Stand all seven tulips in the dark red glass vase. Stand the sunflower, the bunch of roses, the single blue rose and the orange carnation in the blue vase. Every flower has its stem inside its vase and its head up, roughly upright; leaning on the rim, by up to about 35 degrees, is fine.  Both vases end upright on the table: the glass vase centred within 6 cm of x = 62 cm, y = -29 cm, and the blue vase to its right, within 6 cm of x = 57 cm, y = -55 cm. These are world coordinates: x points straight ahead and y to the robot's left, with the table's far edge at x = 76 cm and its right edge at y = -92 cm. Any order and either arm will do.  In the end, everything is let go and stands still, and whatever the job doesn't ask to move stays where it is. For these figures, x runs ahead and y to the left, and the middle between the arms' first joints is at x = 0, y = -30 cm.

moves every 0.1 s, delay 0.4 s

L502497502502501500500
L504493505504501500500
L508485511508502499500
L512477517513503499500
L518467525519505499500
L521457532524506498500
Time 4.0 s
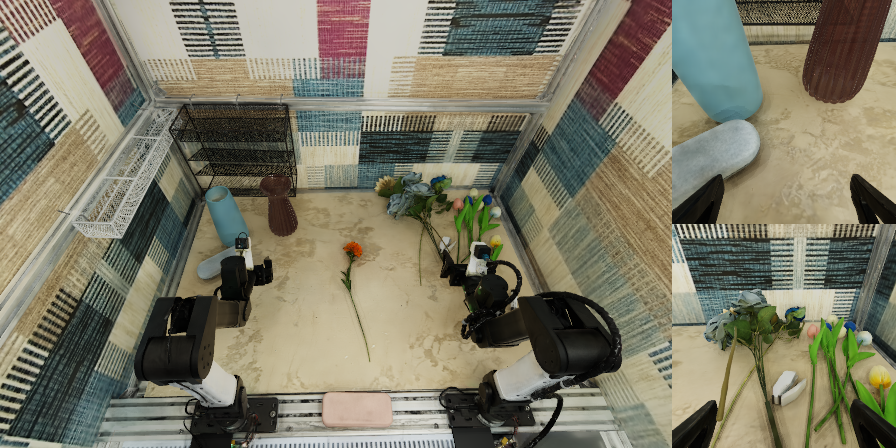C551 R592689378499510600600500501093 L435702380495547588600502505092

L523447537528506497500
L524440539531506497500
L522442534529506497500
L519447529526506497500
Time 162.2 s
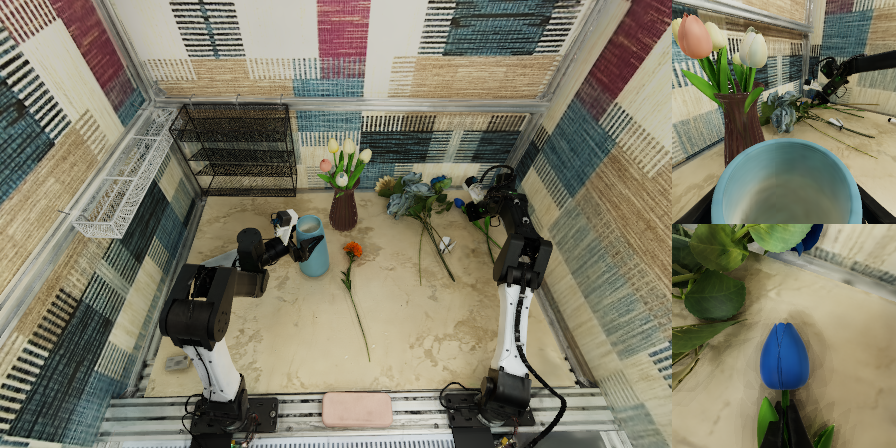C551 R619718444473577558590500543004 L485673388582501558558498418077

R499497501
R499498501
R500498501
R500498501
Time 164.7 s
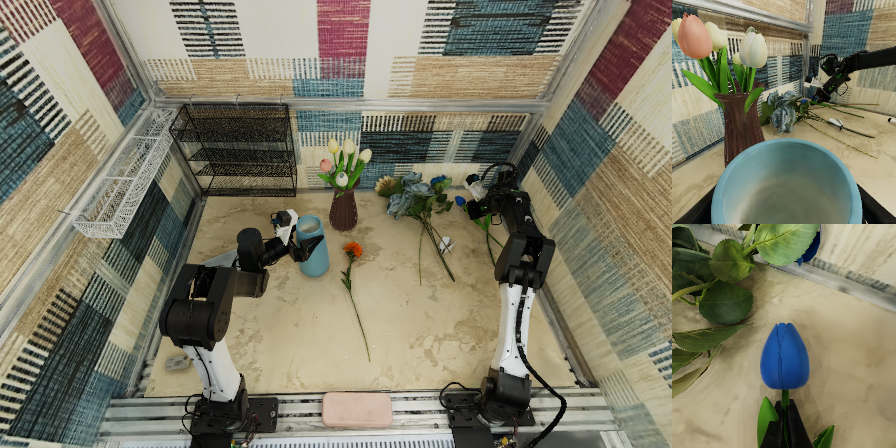C551 R619713444473576559590498543004 L485673388582501558558498418077

R503459499512501505498
R507450496516501508498
R512441497521502510498
R516430492527503512498
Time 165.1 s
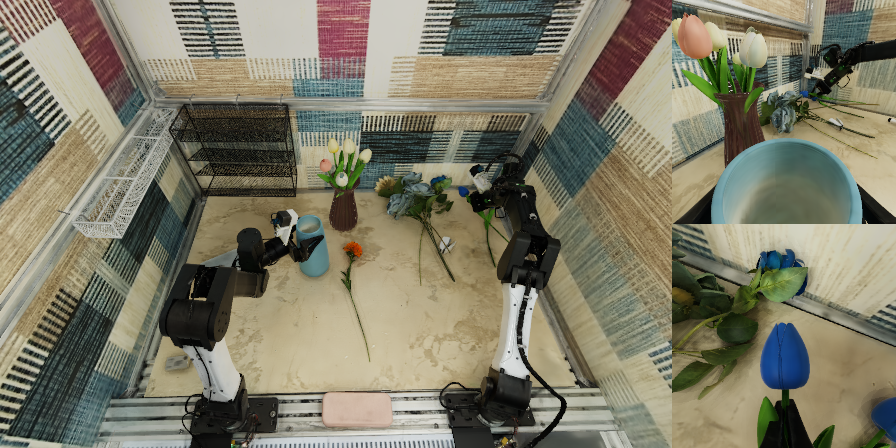C551 R618703445473572564590495544004 L485673388582501558558498418077

R517421488532504514498
R518413483537504515498
R520407480541504515498
R519403475543505513498
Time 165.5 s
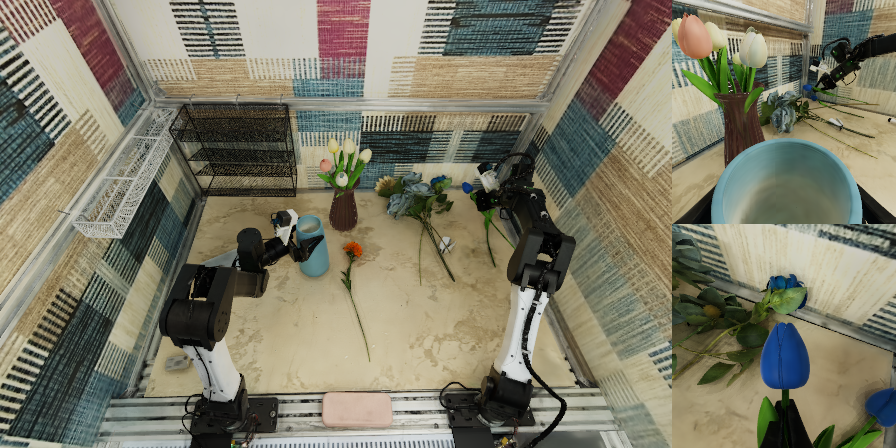C551 R619695441468563571591499542004 L485673388582501558558498418077

R518402470544505512498
R509401469542506510498
R501400469540506508498
R487400472536507506498
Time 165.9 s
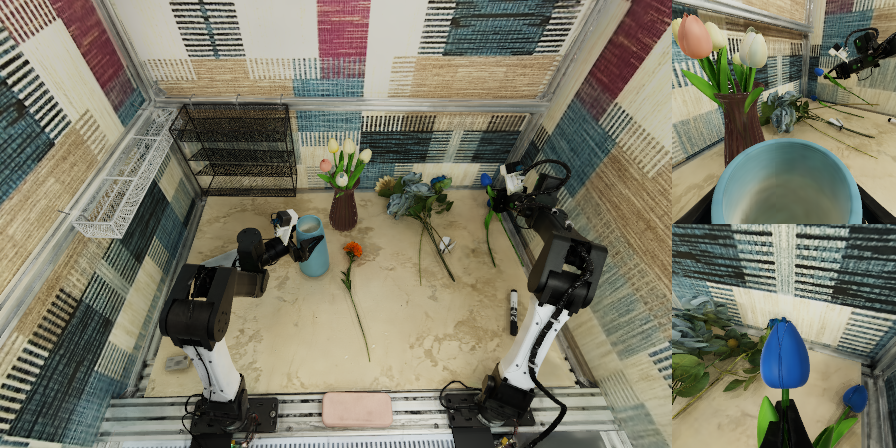C551 R625678431465536586593504536004 L485673388582501558558498418077

R478401474532508505498
R467405481526510504498
R456410487521510504498
R453418491517512505498
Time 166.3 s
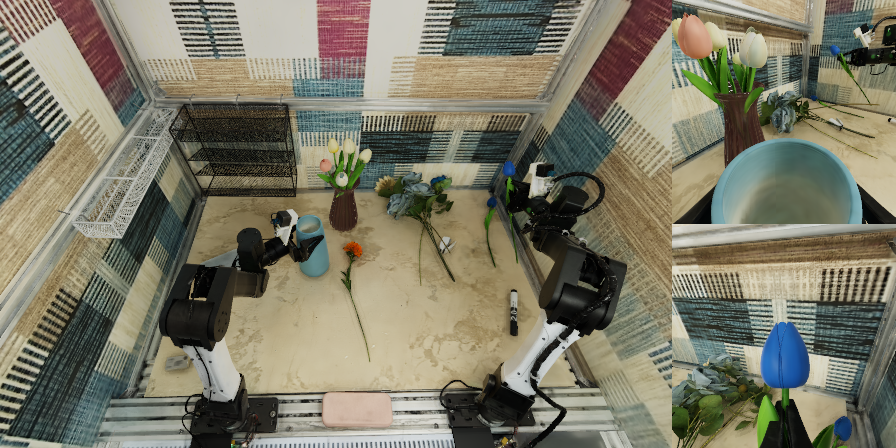C551 R627657421468502595595504532004 L485673388582501558558498418077

R456426493513514505498
R460434496510514507498
R461435499508514506498
R458439500508511506498
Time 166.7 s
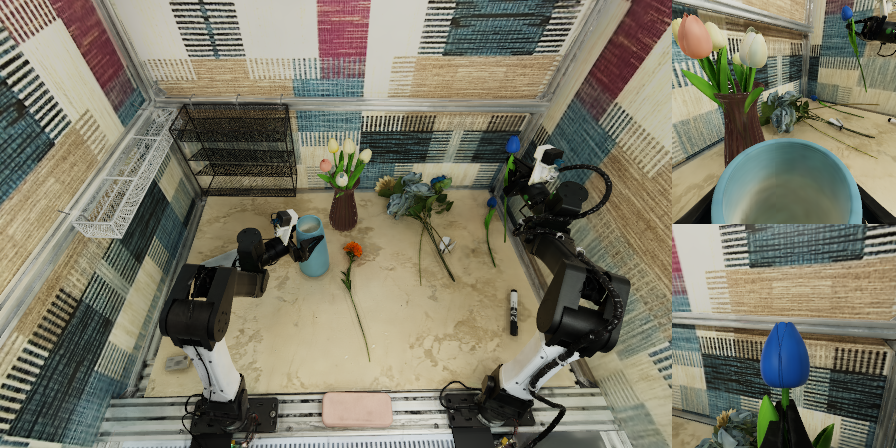C551 R612629415470477593595498530004 L485673388582501558558498418077

R455443500507507505498
R449452500506502505498
R445458502506497504498
R438468506505491504498
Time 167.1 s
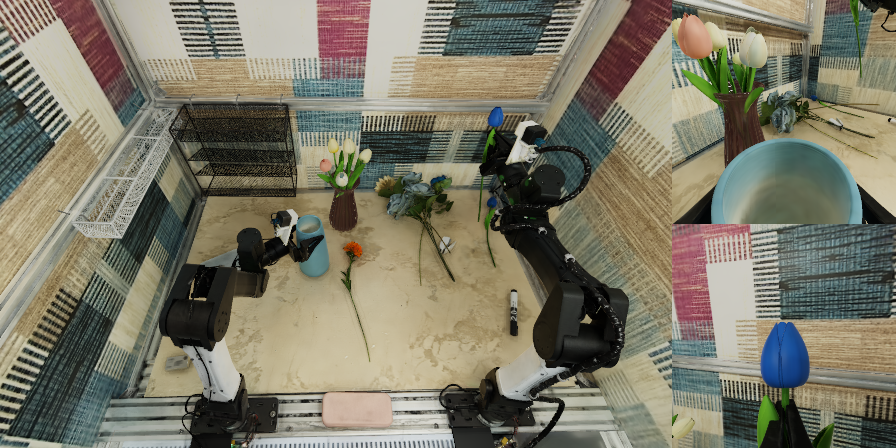C551 R591609413475465590596499527004 L485673388582501558558498418077

R433479513503487503498
R432490517502484503498
R432493517502482503498
R438496515502481504498
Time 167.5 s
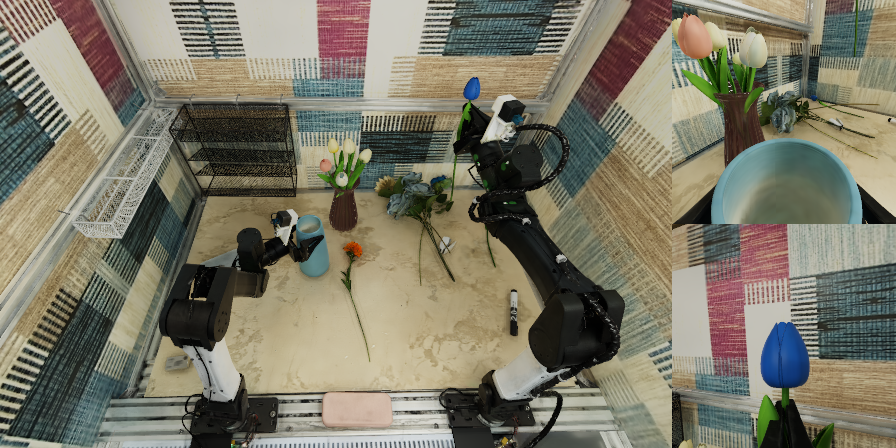C551 R569590410470454584594500534004 L485673388582501558558498418077

R443496513503481504498
R451499512504482505498
R457501512504484506498
R465505512504486506498
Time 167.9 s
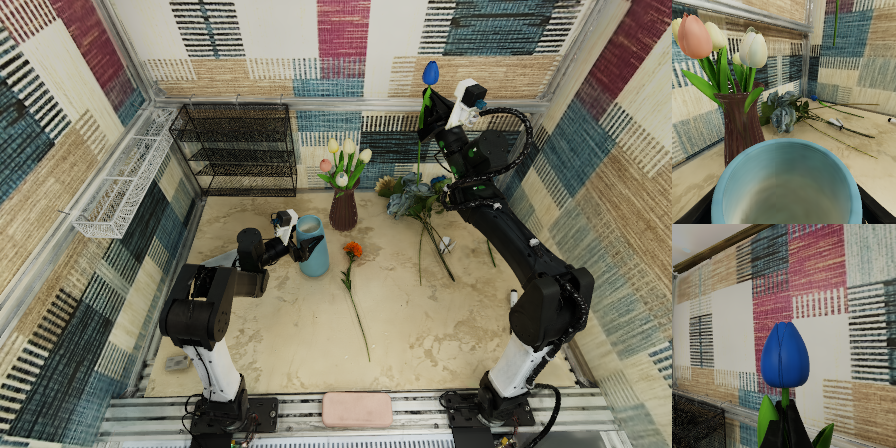C551 R546585413456449574586500551004 L485673388582501558558498418077

R472507511504487506498
R479506509504490506498
R483505508503492506498
R488503505503494505498
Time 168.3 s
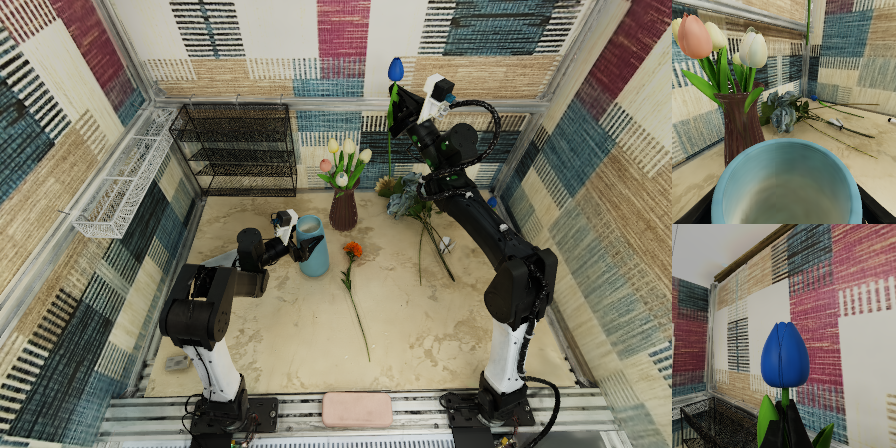C551 R530585417444445562574500567004 L485673388582501558558498418077

R491501504502495504498
R495500504501497504498
R498500504501499503498
R499502505
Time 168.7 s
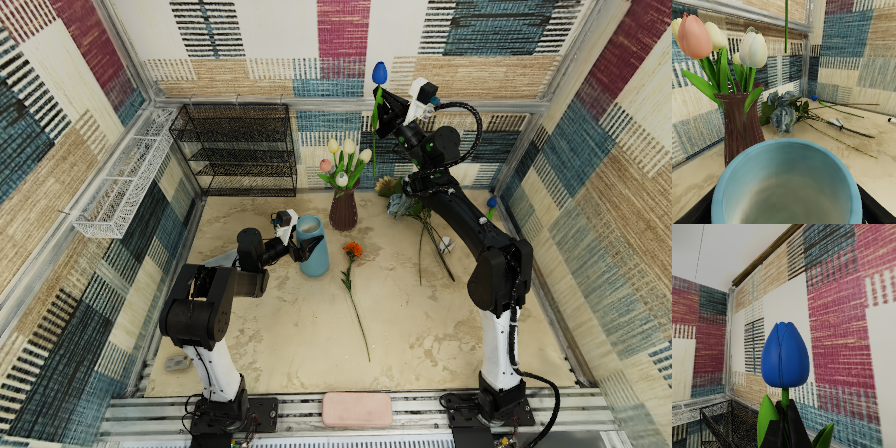C551 R522588419439442554566500575004 L485673388582501558558498418077

R499503506
R499504507
R499504507
R499505507
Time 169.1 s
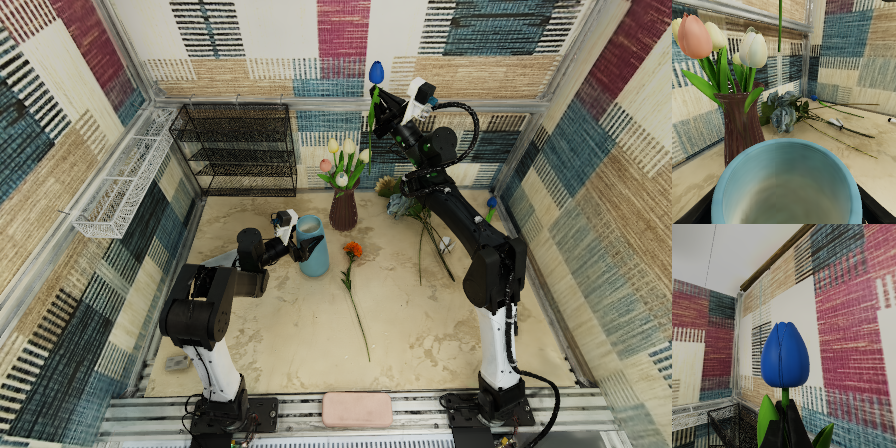C551 R521587419438440550563499578004 L485673388582501558558498418077

R500503505
R502500503
R502497501
R502497500
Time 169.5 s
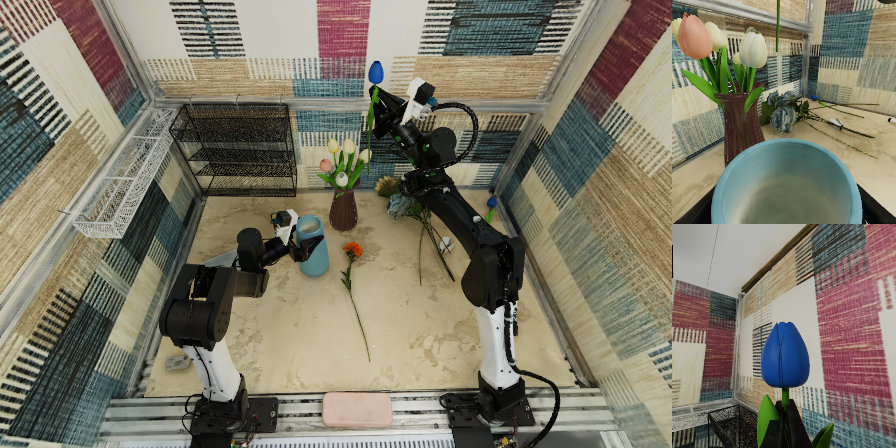C551 R520588419438439549563499578004 L485673388582501558558498418077

R501498500
hold
hold
hold
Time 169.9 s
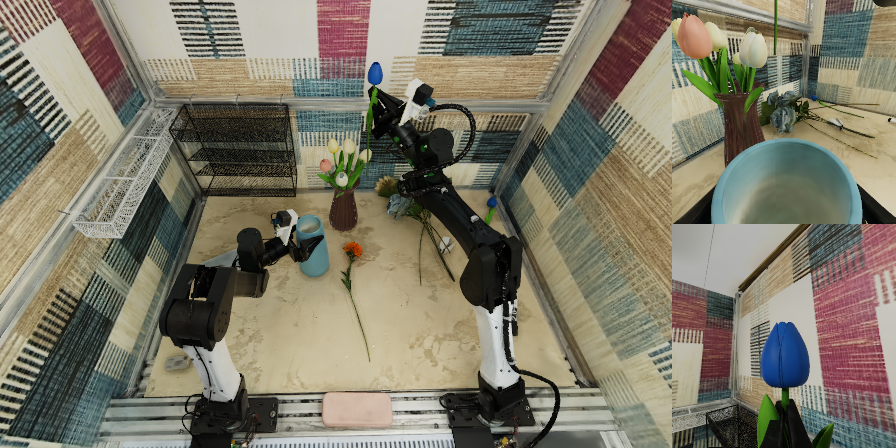C551 R520588420439439550563500577004 L485673388582501558558498418077

R498502502
R495502504499500501498
R491504508499500502498
R486506512498499503498
R483513517498499504498
R481518520497499504498
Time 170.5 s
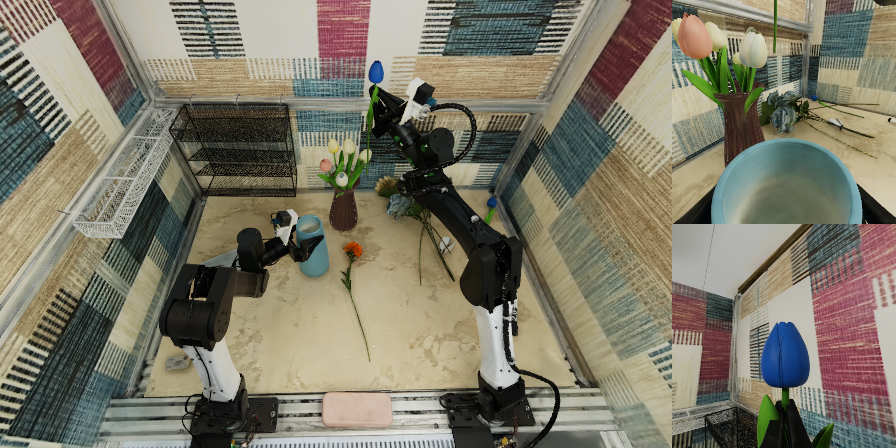C551 R521588420439438550564500577004 L485673388582501558558498418077

R482527521496499503498
R483532520495499502498
R487537517496497501498
R491538513498496501498
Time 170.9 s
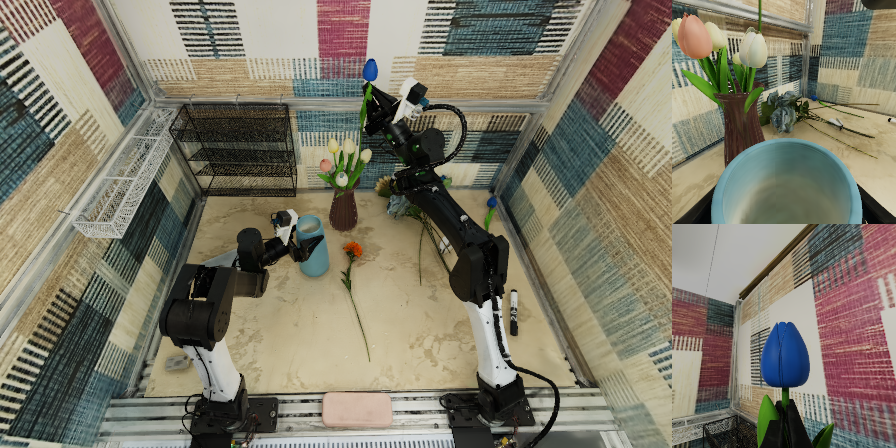C551 R516588423442434548563501578004 L485673388582501558558498418077

R495541509499494501498
R498543507499492501498
R501550509497489501498
R503555512495488502498
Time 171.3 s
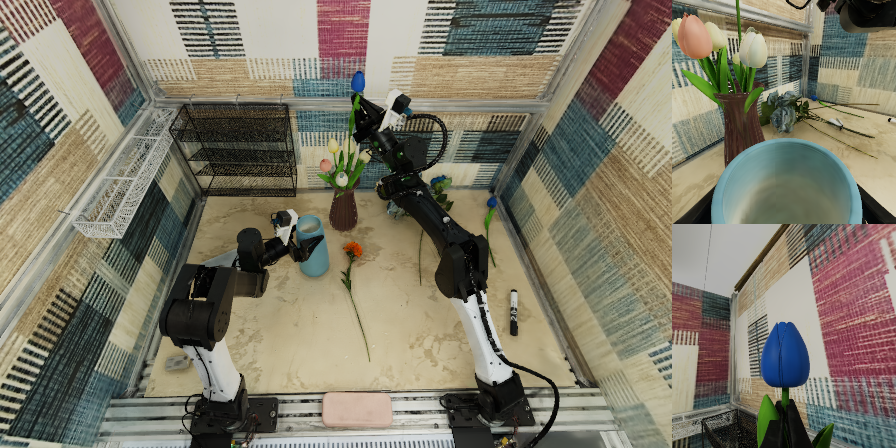C551 R511598429442435550561506579004 L485673388582501558558498418077

R507558515494488502498
R510558516493489503498
R508553511494491503498
R505549506495492502498
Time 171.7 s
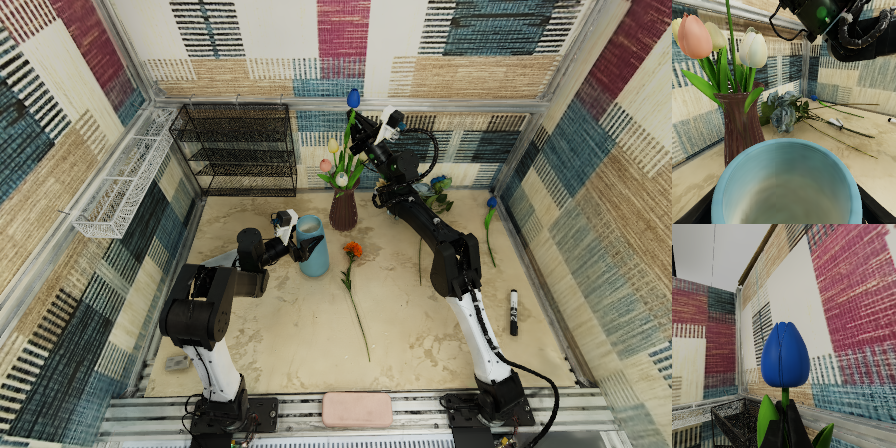C551 R509610431441435547555509583004 L485673388582501558558498418077

R500543500497495500498
R497540497499496498498
R493535496500498494498
R489531496501498491498
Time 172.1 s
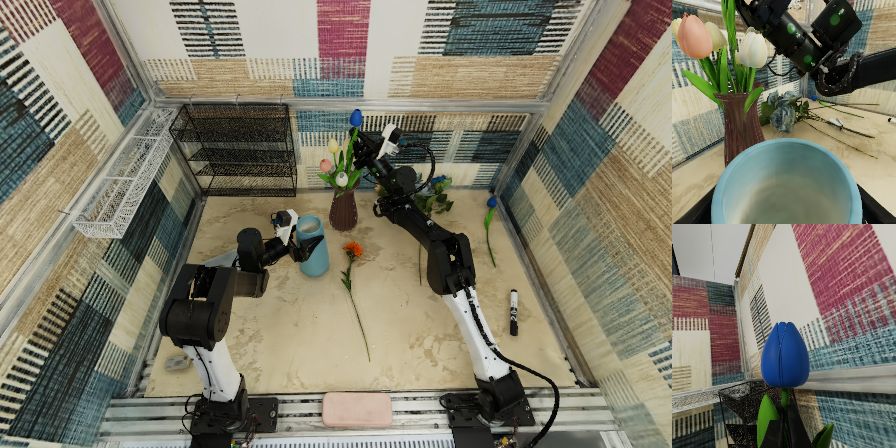C551 R511627436439436546547517586004 L485673388582501558558498418077

R485526497501499487498
R481521497502500483498
R478519497501500482498
R477515497500500481498
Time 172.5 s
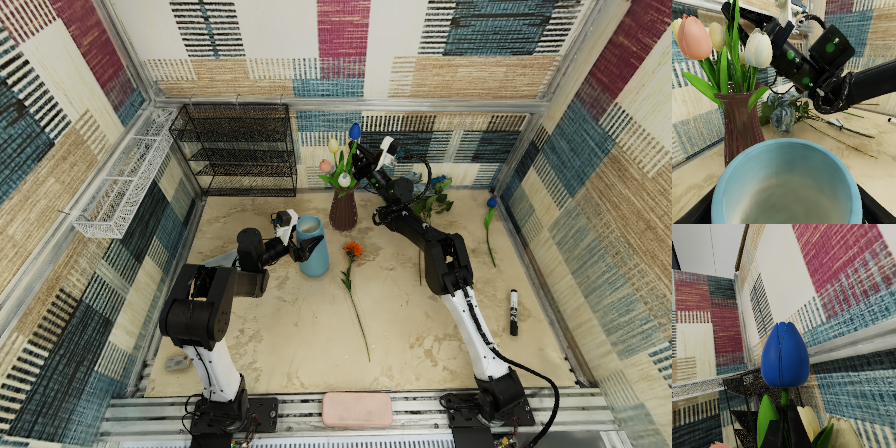C551 R510637436437437546545519587004 L485673388582501558558498418077

R482506496501499484498
R487497495502499487498
R493489494502499491498
R495489494502499494498
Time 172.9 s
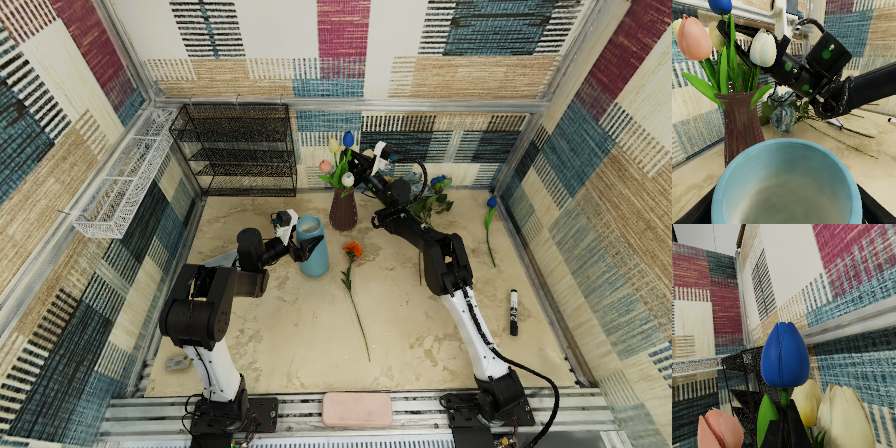C551 R506644436430445546547513587004 L485673388582501558558498418077

R497488494502499495498
R498488494502499496498
R498488494502499496498
R498487494502499497498
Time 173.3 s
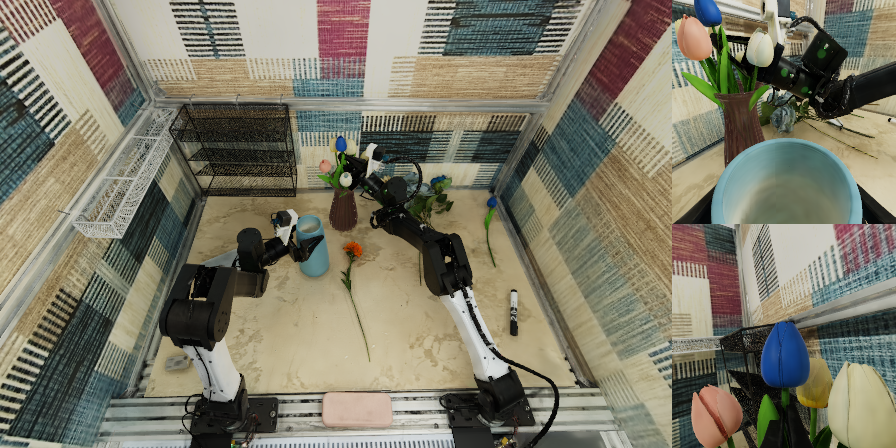C551 R503647436425452546548510587004 L485673388582501558558498418077

R499487494502499498498
R500488496
R501492497
R501497499
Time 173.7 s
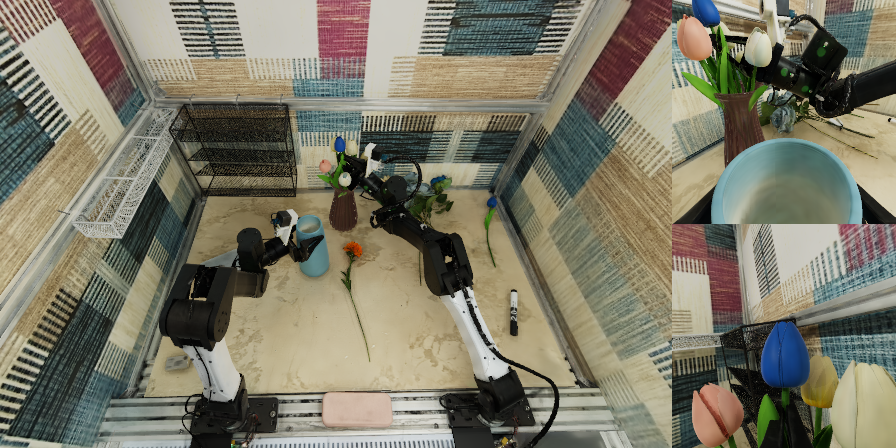C551 R502648436424454546548509588004 L485673388582501558558498418077

hold
hold
hold
hold
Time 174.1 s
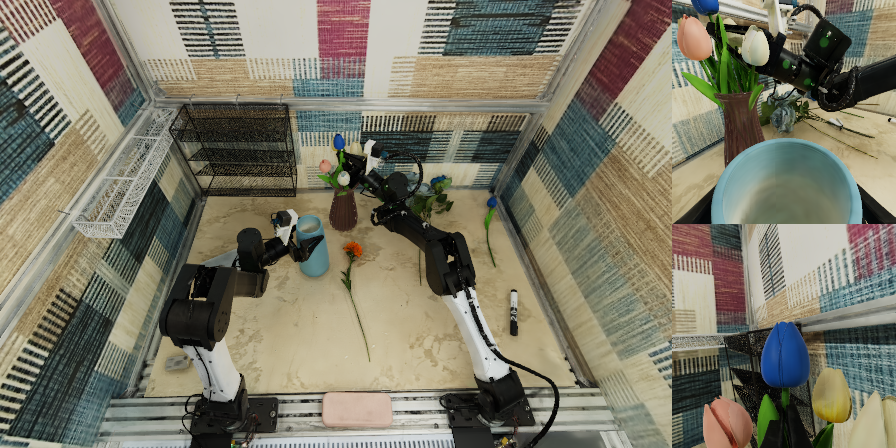C551 R502644434423454544547506588004 L485673388582501558558498418077

R501501501500501500514
R501500501500501500509
R501500501500501500506
R501498500
R501498500
R501498500
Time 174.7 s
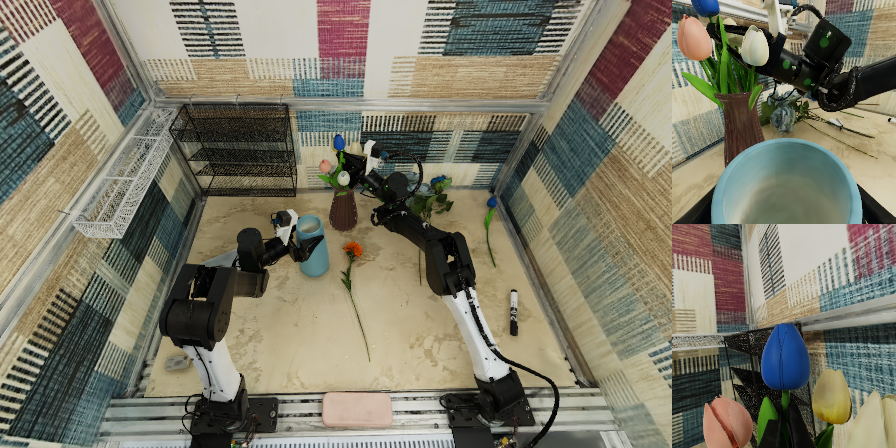C551 R502645434423454544547507588010 L485673388582501558558498418077

R501497500
R501498501501500501522
R501499501501500501522
R501499501501500501513
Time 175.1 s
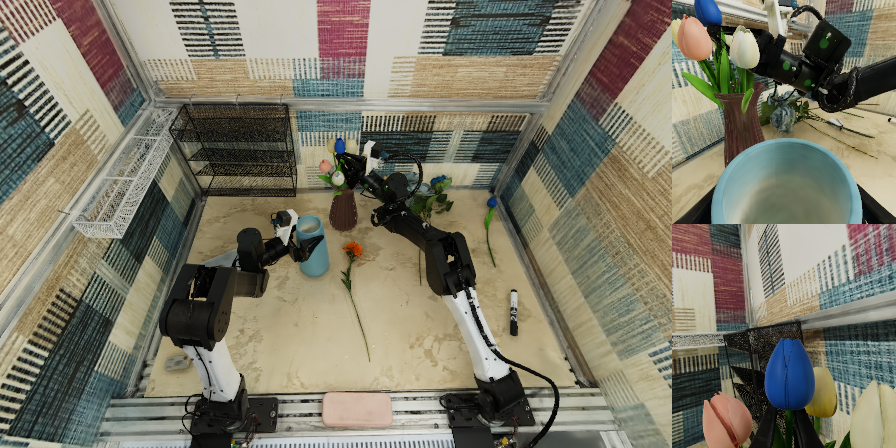C551 R502645434423455545547507588013 L485673388582501558558498418077

R501499500
R501499500
R500499500
R504498499
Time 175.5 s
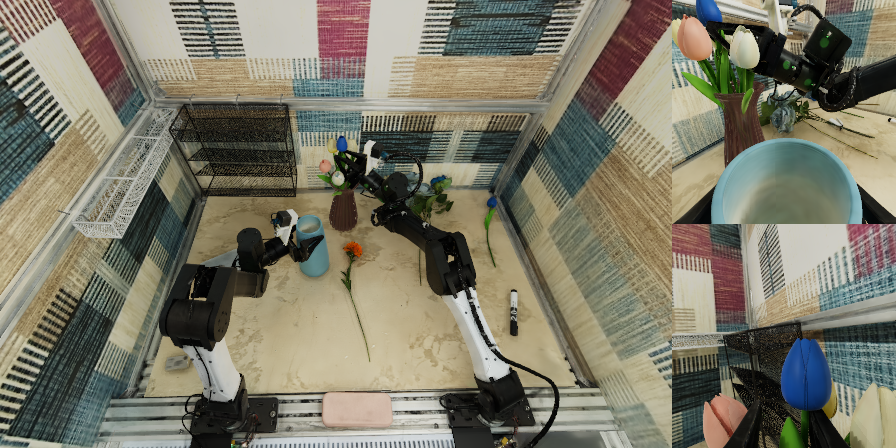C551 R502645434423455545547506588034 L485673388582501558558498418077

R508499497
R515500493
R522498488
R535491484498500500500
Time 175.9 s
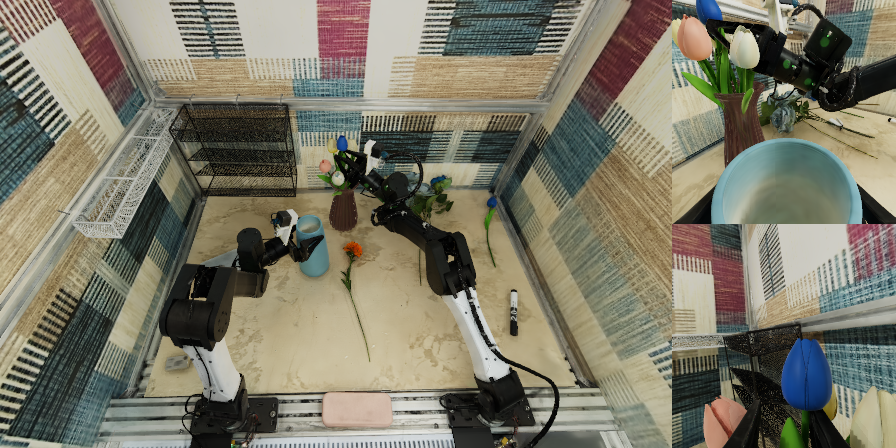C551 R502644434423454544547506588034 L485673388582501558558498418077

R544483480500500500500
R554483479498503499500
R558487480495504498500
R563497487490508496500
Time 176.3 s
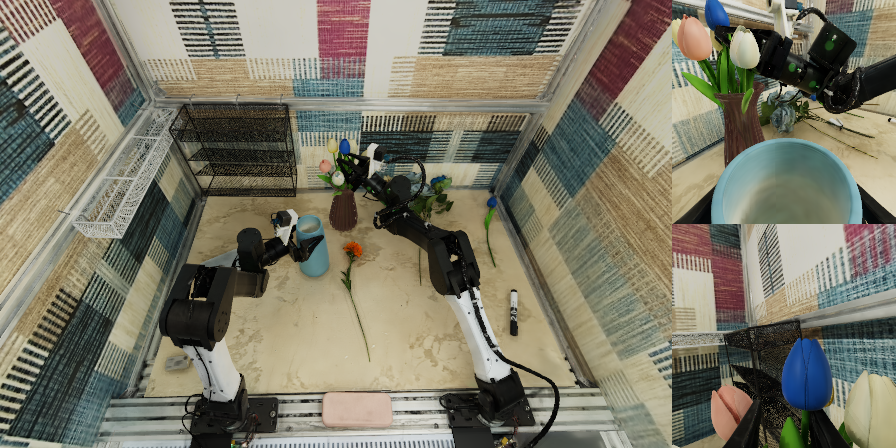C551 R505646433423455546548507587034 L485673388582501558558498418077

R564505493486510495500
R567515502479514493506
R569525510474517491506
R571534515470520489505
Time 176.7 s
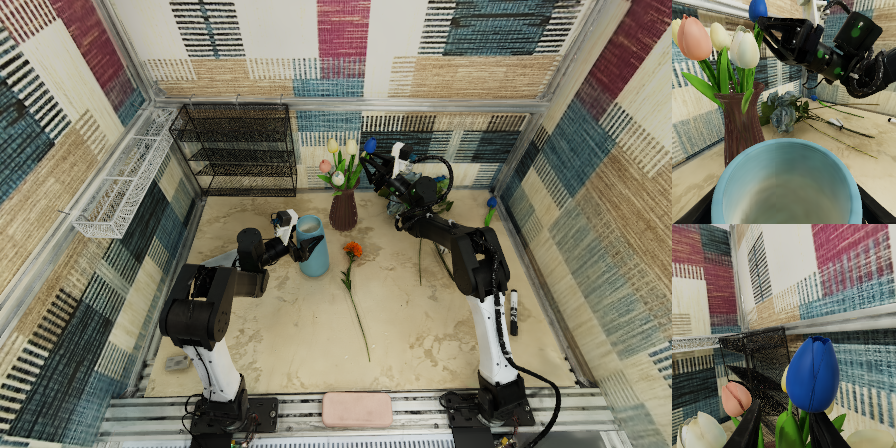C551 R523641428426458552554509584034 L485673388582501558558498418077

R573541518467523488500
R574549518464524488500
R575554517463524488500
R575557513463524488505
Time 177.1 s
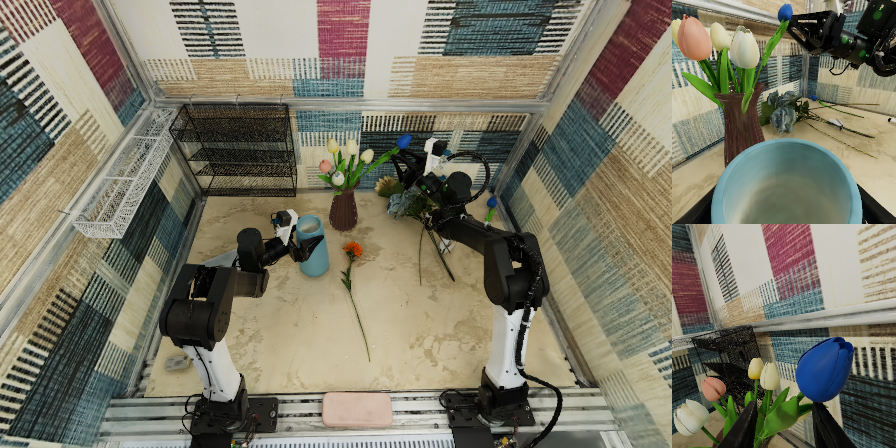C551 R546638428434470569567518572039 L485673388582501558558498418077

R576554509465524488505
R575553501467524488500
R575552496469524488500
R575557491469524488500
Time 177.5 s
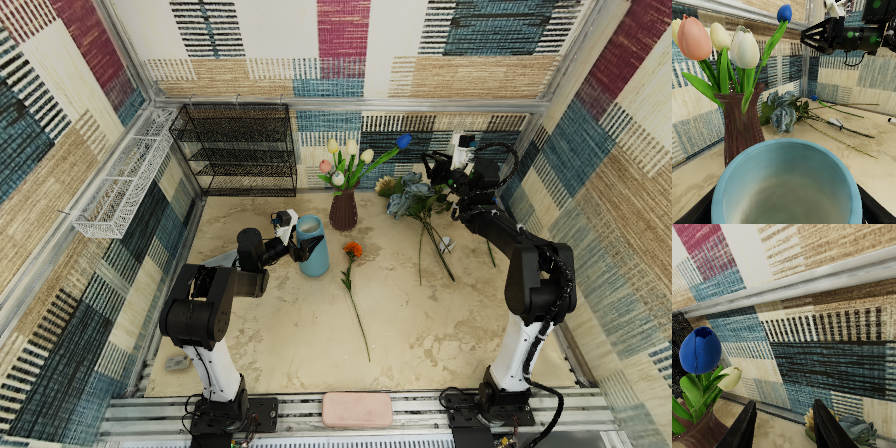C551 R570645434453498588585527546042 L485673388582501558558498418077

R576562489470524489500
R575570488470524489500
R575579488469524490500
R568584488468521491500
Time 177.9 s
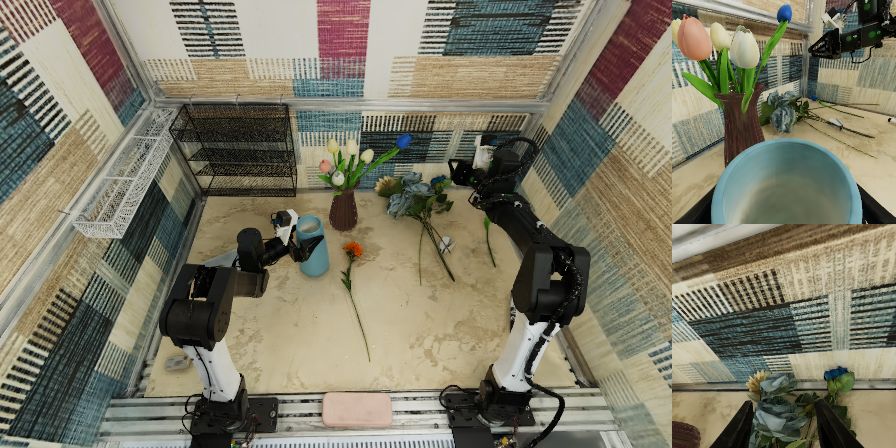C551 R594655436479526594595526515045 L485673388582501558558498418077

R563581489470519493500
R551573491473515495500
R542568492475513496500
R529561494479509498500
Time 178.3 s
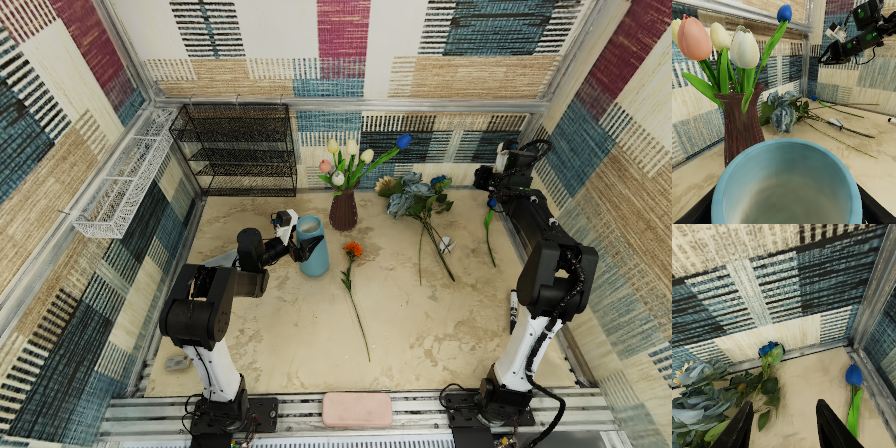C551 R617666434506547588598516484045 L485673388582501558558498418077

R519556495482506500500
R510548494485503502500
R506541494487501503500
R503533494490500503500
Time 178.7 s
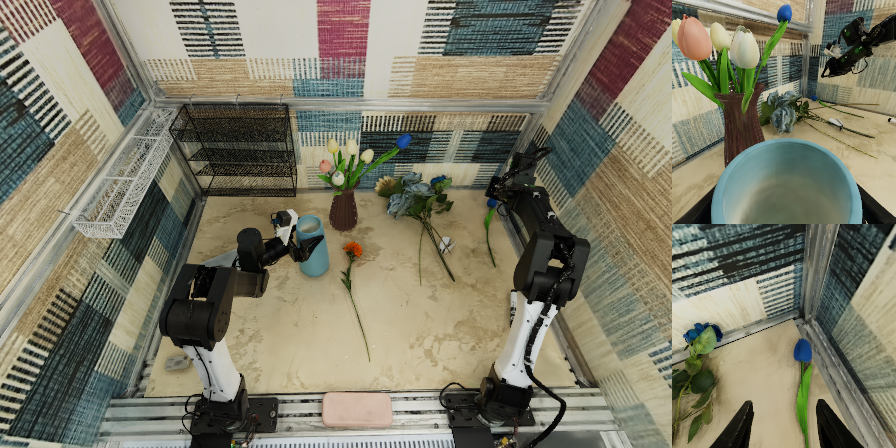C551 R633682435524563574594505466045 L485673388582501558558498418077

R502528494492500502500
R501526493493500502500
R501525494493500502500
R501525494493500502500
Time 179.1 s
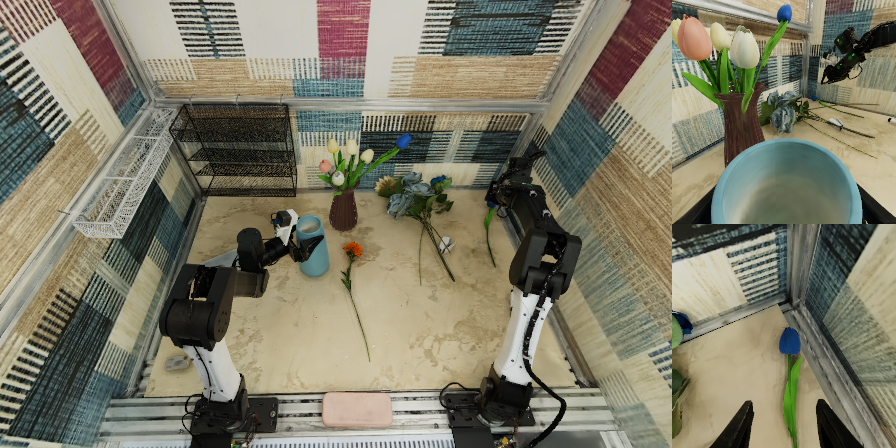C551 R637690435527570567593501462045 L485673388582501558558498418077

R501525494493500502500
R501523495494500502500
R501515496496500501500
R500506498
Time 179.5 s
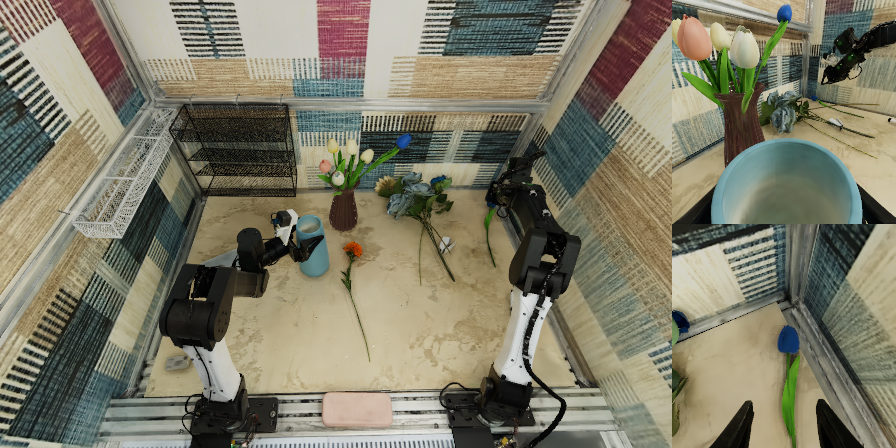C551 R637690435527571566592501462045 L485673388582501558558498418077

hold
R499498501
R499498501
R499498501
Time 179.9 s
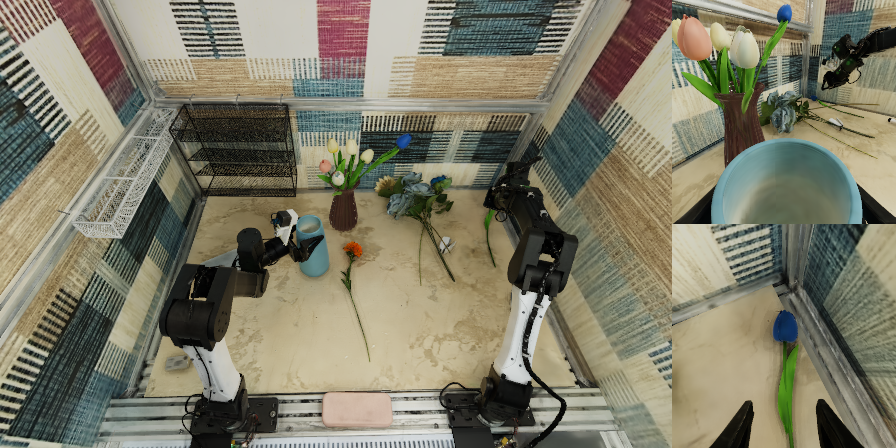C551 R637697434526575561592500461045 L485673388582501558558498418077

R499498501
R499498501
R499498500
R499498500
R499498501
R499498501
R498493499502499501500
R498488497503499502500
R496474494505498503500
R495456491509498504500
R490434488514497506500
R484422486518497507500
R470421485522496510500
R459426484524495513500
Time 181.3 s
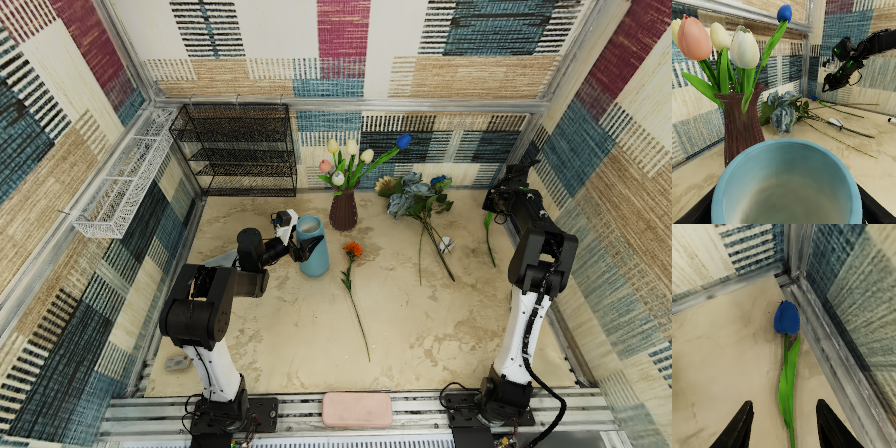C551 R636698432524576560593501463045 L485673388582501558558498418077

R444435483526494516500
R433438484528493517500
R422440486530492518500
R419437487532492519500
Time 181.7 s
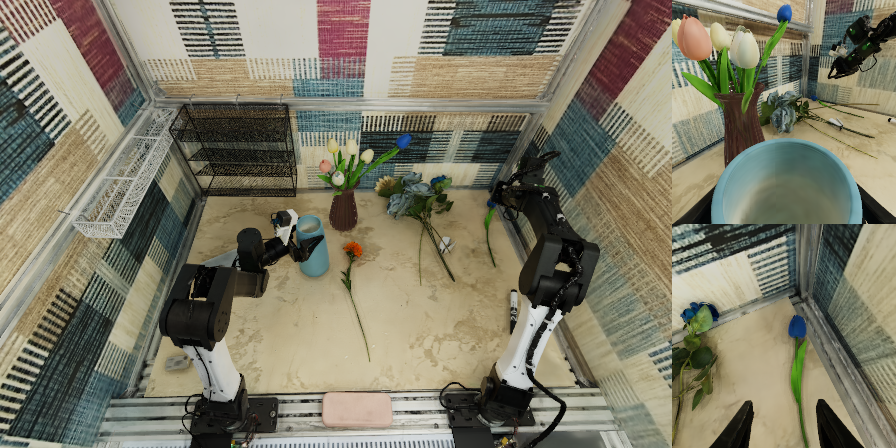C551 R632679426517568571594511467045 L485673388582501558558498418077

R421437491533494519500
R422439493532495519500
R421445498532495519500
R422450500531496519500
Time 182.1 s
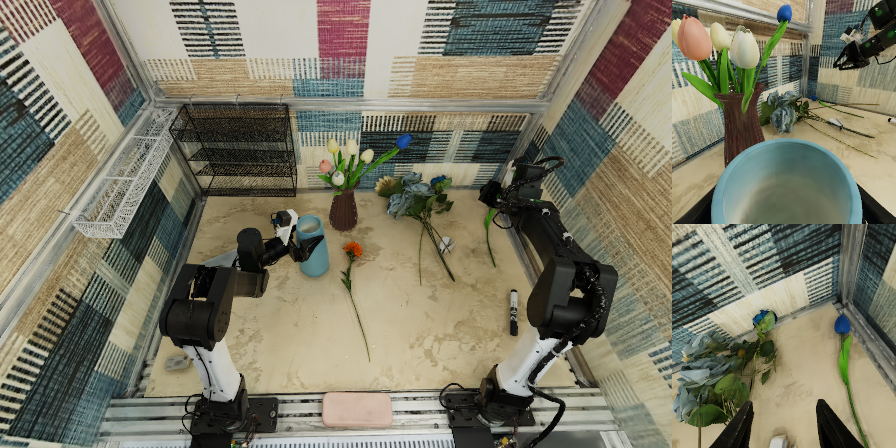C551 R612666417502553585593531478045 L485673388582501558558498418077

R423456504530498519500
R425457507529499519500
R431461511526500518500
R438472513522501517500
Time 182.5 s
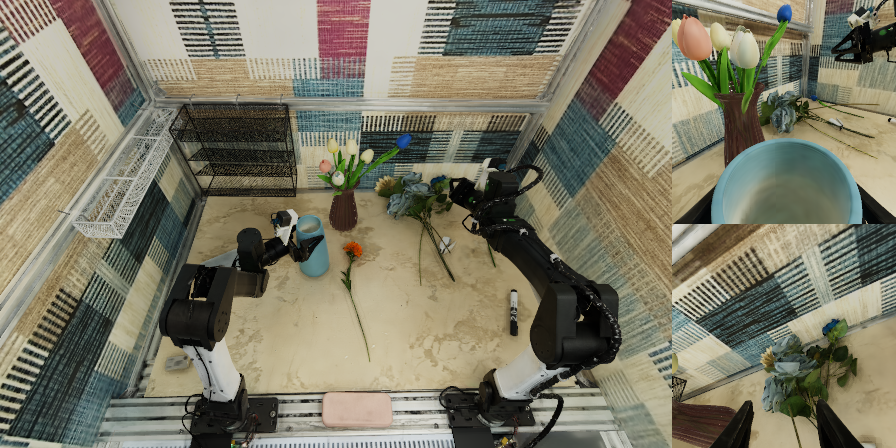C551 R584655414486529595587549498045 L485673388582501558558498418077

R453478514517503514500
R463473513516503512500
R478470510513504510500
R487473508510504508500
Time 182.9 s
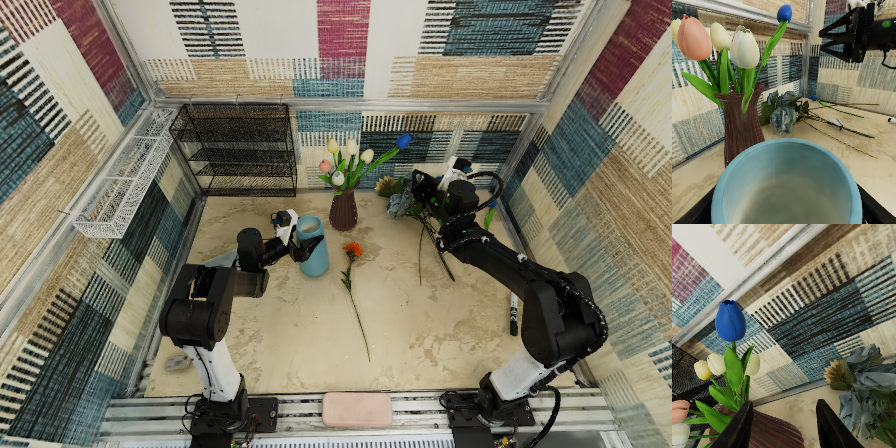C551 R556648415476504597579559517045 L485673388582501558558498418077

R495481506506503506500
R498487505504502504500
R499492503503502503500
R499493503502501503500
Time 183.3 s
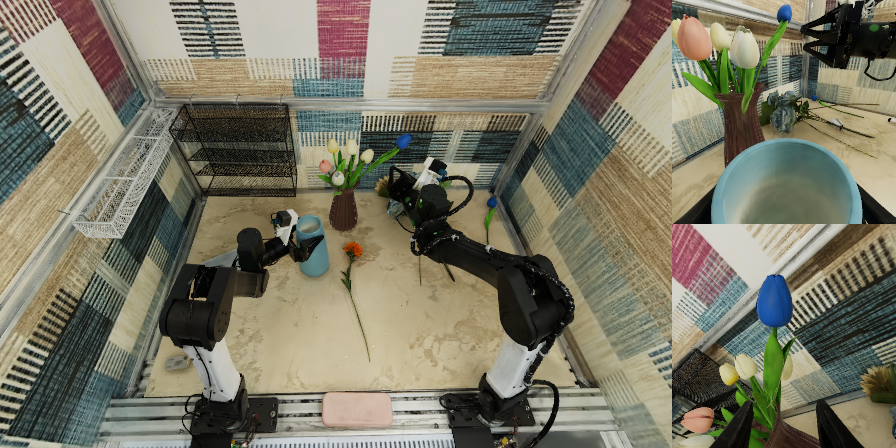C551 R543646418476492597574563524045 L485673388582501558558498418077

R498494503502501503500
R498494503502500503500
R498495502502500503500
R498496501
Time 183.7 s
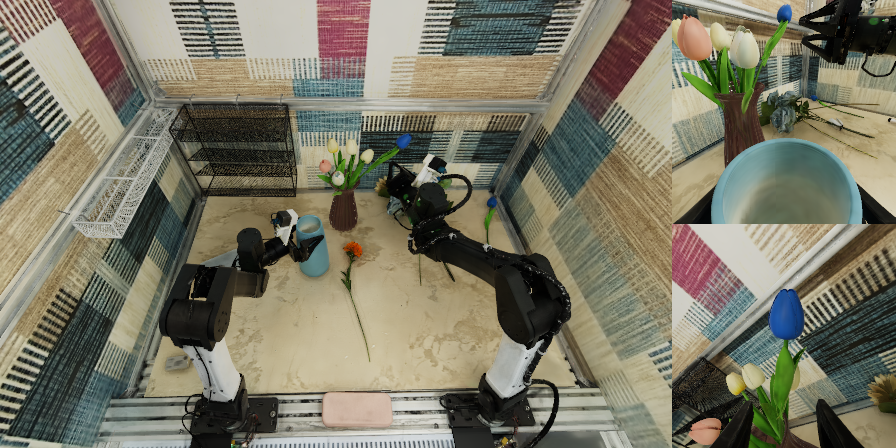C551 R542643419478489597573564524045 L485673388582501558558498418077

R498497500
R499498500
hold
hold
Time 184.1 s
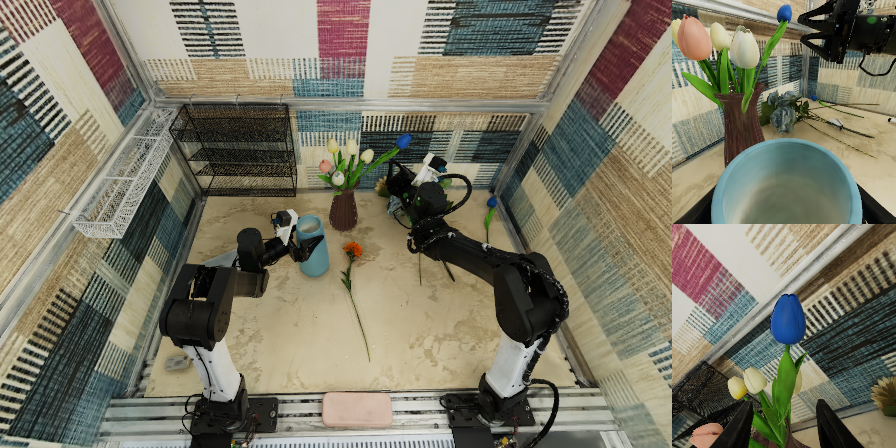C551 R542642419479487597572565525045 L485673388582501558558498418077

hold
R500501503
R499501506
R498501512498500500493
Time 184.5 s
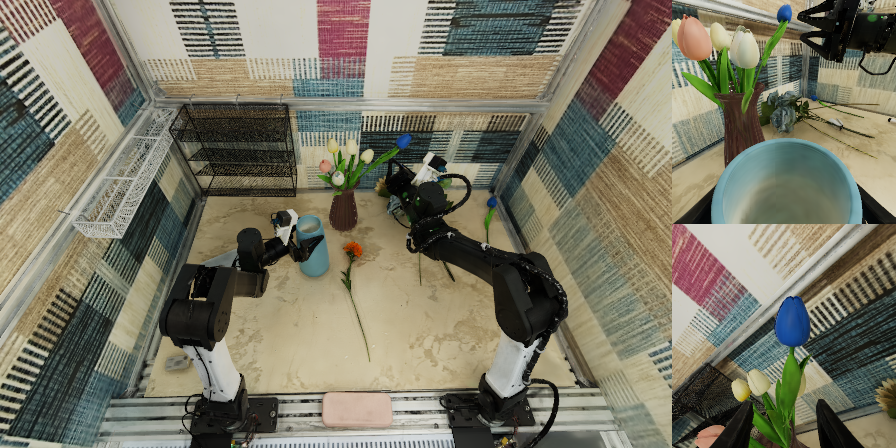C551 R542641419479486597571565525045 L485673388582501558558498418077

R498501517498499501493
R498502522497499501488
R497506526495499500491
R499510526494499500491
R499511525494498499500
R499512520494498499500
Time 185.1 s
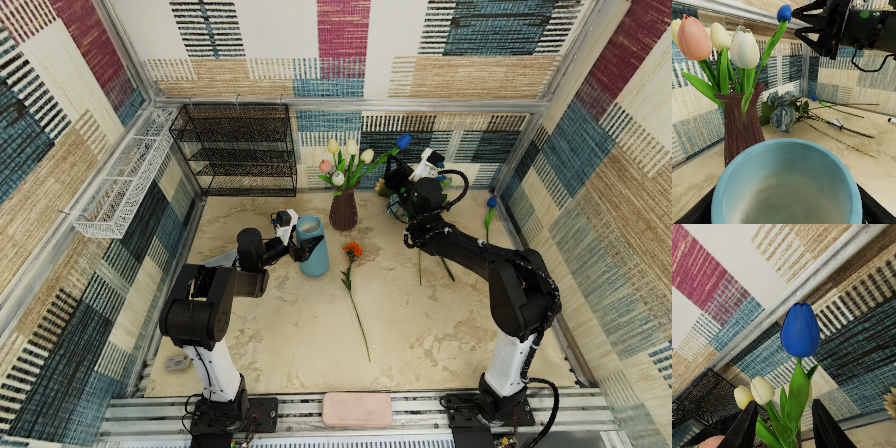C551 R540639423479483596570566527037 L485673388582501558558498418077

R498511516495498498500
R499511511495499498500
R500511509496499498500
R501510506496499498500
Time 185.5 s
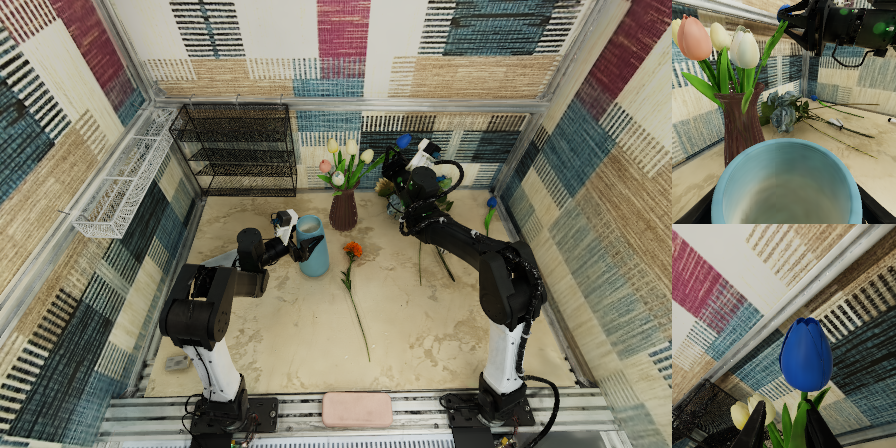C551 R539638431479484596568568526027 L485673388582501558558498418077

R502510504496499498500
R502510503496499498500
R503509503496499498500
R503508503497499498473
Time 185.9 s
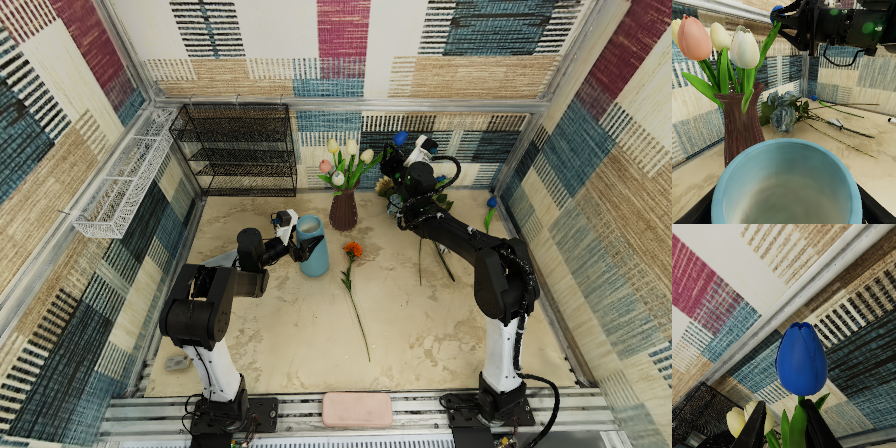C551 R538638434479485597568568526027 L485673388582501558558498418077

R502507502497499498473
R501505501498499499490
R499503500
hold
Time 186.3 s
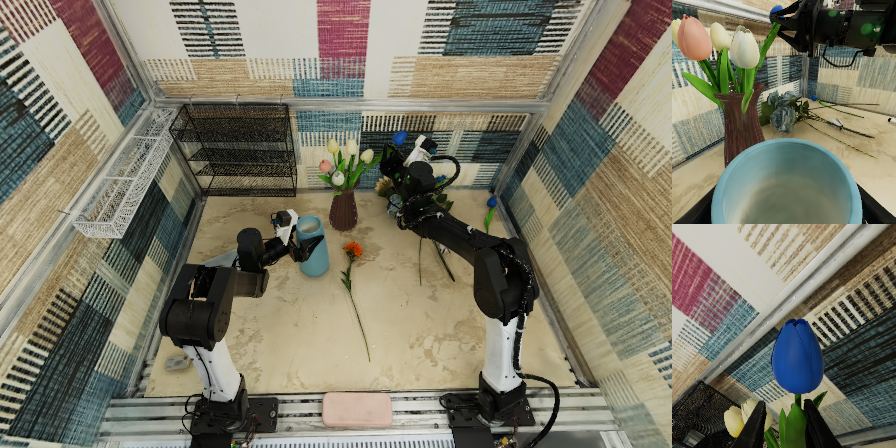C551 R538639434479486597569568525019 L485673388582501558558498418077

hold
hold
hold
hold
